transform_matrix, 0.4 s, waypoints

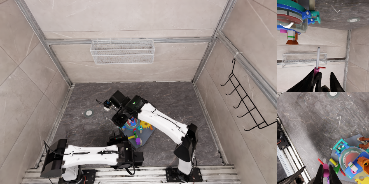R 233 68 239, 14 45 -88, 85 -51 -13, 11. L 182 69 217, 91 23 -35, -27 96 -5, 26. Camera -104 -50 896, 64 0 -77, -2 -100 -1
right matrix: 0.508 0.849 0.143 0.233 0.730 -0.513 0.452 0.068 0.457 -0.126 -0.880 0.239; gripper: 0.011
left matrix: -0.329 -0.267 0.906 0.182 -0.136 0.962 0.235 0.069 -0.935 -0.046 -0.353 0.217; gripper: 0.026

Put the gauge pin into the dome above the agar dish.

right matrix: 0.354 0.921 0.163 0.251 0.790 -0.388 0.476 0.021 0.501 -0.039 -0.864 0.251; gripper: 0.000
left matrix: -0.425 -0.399 0.812 0.177 -0.466 0.866 0.181 0.090 -0.776 -0.301 -0.554 0.219; gripper: 0.040
